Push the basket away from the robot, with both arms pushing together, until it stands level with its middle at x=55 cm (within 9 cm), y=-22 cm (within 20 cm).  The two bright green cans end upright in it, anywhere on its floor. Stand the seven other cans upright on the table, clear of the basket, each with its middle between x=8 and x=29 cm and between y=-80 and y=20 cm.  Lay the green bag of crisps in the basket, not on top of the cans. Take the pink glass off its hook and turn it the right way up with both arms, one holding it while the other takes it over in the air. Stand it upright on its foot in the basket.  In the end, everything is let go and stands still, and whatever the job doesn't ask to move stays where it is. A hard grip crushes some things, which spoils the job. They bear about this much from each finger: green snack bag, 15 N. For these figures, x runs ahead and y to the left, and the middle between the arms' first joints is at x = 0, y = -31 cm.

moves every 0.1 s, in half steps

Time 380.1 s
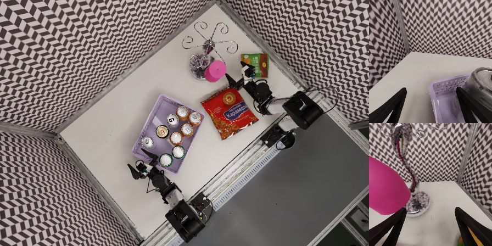C582 R558815363438509578578500562090 L438820256425516564564497576090

R508500491488500489484 L499480483498500499482
R519500482475500480484 L498458466495500496482
R525494471467498474474 L511452445486498485474
R525504469458498466483 L523470435474498472484
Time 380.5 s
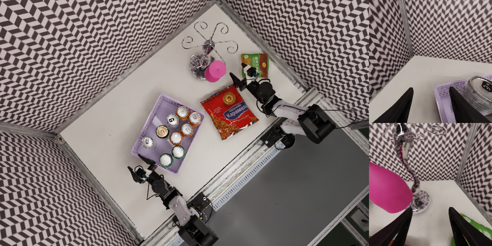C582 R560809360439515577578500562062 L439809250423514563563496578061

R522538460449494455474 L536510438459500456480
R521560449441492448482 L540542437450500445488
R514566430443486450474 L550564435445500438482
R507558416447482451483 L559566430444498437488
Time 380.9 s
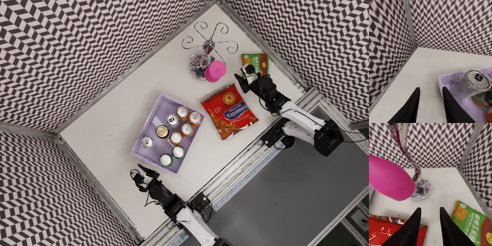C582 R562811355442543569576499565029 L442806241427537557560497580037

R488548404459474461479 L574558434450498445480
R475538404470472471487 L583546440459496453486
R467528407479470479493 L586538442463494460493
R459516416488472487500 L589532453471488469491
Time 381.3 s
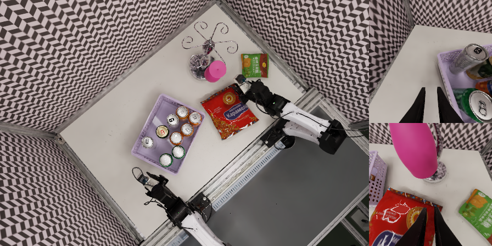C582 R557818340440562550563499577012 L454811234438561549561499579019

R451502425495474496500 L588524460477484477491
R446498428499474502500 L587522462483480485495
R459496453500484503500 L554512460488476489500
R459496456500484503495 L546504463493470496500
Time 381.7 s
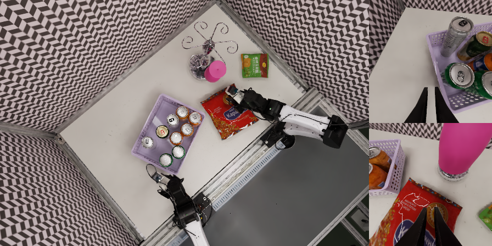C582 R550820327435565538550499587011 L470816233445570545563499578013

R453494453502482504495 L549502469496466502500
R441494440502478507500 L565502480499470504500
R450488456503484508500 L538498475500468506500
R448484457504484511500 L524500473503460508487
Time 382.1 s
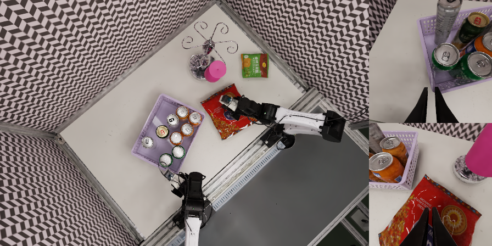C582 R543823318432567529538499593005 L483819233446574541561501579007

R443482455504482511500 L527502478506460508487
R432484441502478510500 L548506491506468511500
R443480455501482511500 L531500492508470509500
R441476456502484513495 L517506502511470509500
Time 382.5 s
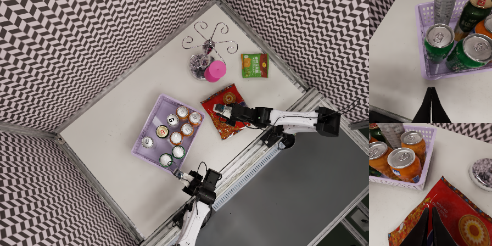C582 R537826309430568521527499596005 L493824234443574535556505583000

R439478449501482514495 L512516513515474508500
R429484432502476513500 L522530527511480509500
R441484448501482514500 L519524527511488509500
R443490453501484514500 L509522529510490506500
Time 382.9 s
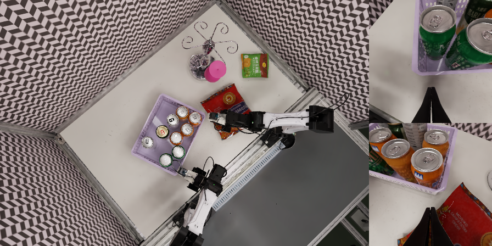C582 R530828300427568512515499599000 L497831237439573529547504588000

R444494451501486514500 L500516530514494505500
R444500445499486513500 L495520527509496508500
R447498451499488513500 L491522522504498511500
R456484472500494516500 L487512515502498510500
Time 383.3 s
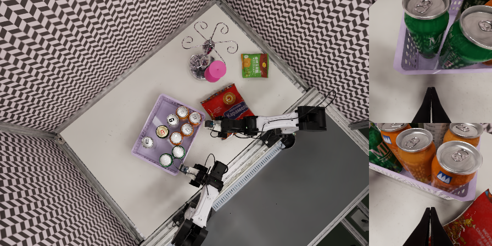C582 R526833292427568506507499600000 L499835241440573531545500589000

R460482478500498516500 L485500508502498510500
R466486481499502513500 L483494501501500511500
R469492481498502511500 L483492495497500513500
R474494485499502510500 L481492491495500514500
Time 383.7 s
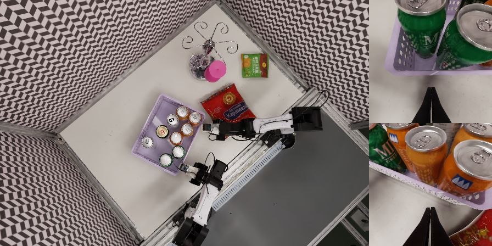C582 R523835289426567504504499600000 L500836243441573533544496590000

R472490489499504510500 L481492491495500514500
R475490489499504510500 L482492490494500513500
R475492489499502510500 L485494490494500510500
R477490490499502510500 L489496491495500506500
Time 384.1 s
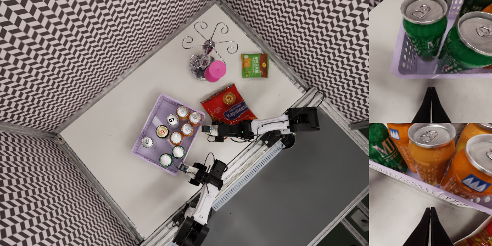C582 R521837287426567504504499600000 L498835242437571532544499590000

R478488491499502510500 L494498495
R481486494499504510500
R484484497501504508500
R486484498499504507500
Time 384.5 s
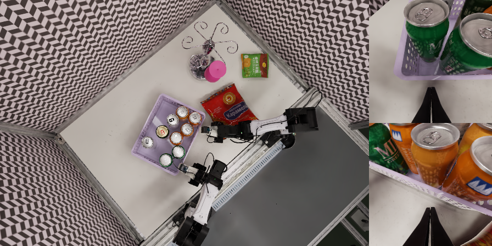C582 R521837286425566504504499600000 L497835242436570531544501590000

R487486499499504507500
R487486499499502507500
R487488499500502506500
R490490499
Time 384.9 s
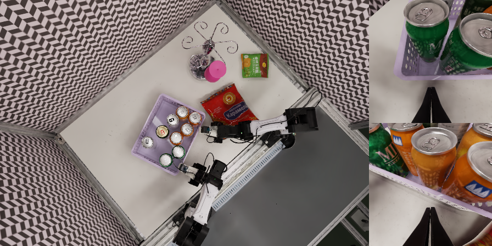C582 R520836286424564505505499600000 L497835242436570531545501590000

R493492499
R497496500
hold
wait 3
R490500505 L492502506
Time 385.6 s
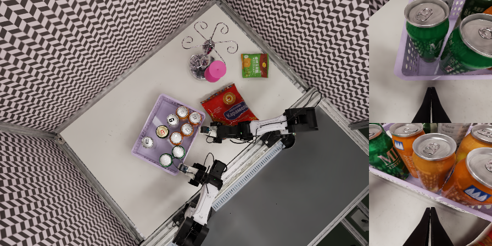C582 R519835286423563505506499600000 L497835242436570531544501590000

R479500511 L482502511
R469500518 L473500519
R463502521 L469500526
R462502522498502499500 L461500535501510498500
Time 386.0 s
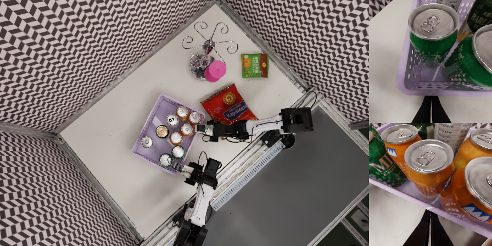C582 R514836288423564505506500600000 L492835242436571529543502590000

R459502522500506500500 L453500544503516500500
R454492531500512503500 L441494552505520504500
R450488539502516504500 L439488561506522505500
R450484544503520505500 L444486570509526505500
